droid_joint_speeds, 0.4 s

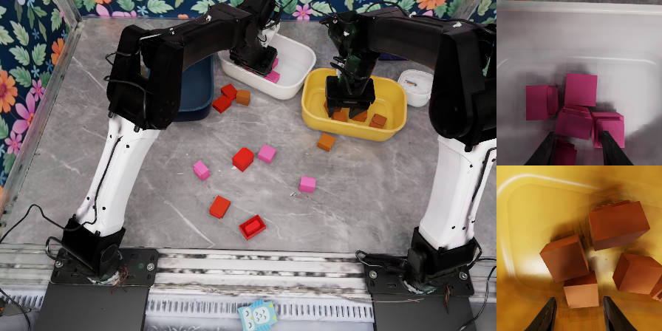R joints 18 118 89 -60 0 21, 371 -188 44, 0 0 -100, -5 -100 0, 46. L joints -29 142 121 -39 0 -1, 518 7 44, 42 -25 -87, -50 -87 1, 46. Camera -133 20 693, 48 2 -88, 3 -100 0

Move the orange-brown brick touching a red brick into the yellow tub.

[-0.02, 0.01, 0.02, -0.01, 0.00, -0.02, 0.51, 0.00, 0.00, 0.00, 0.00, 0.00, 0.00, 0.51]
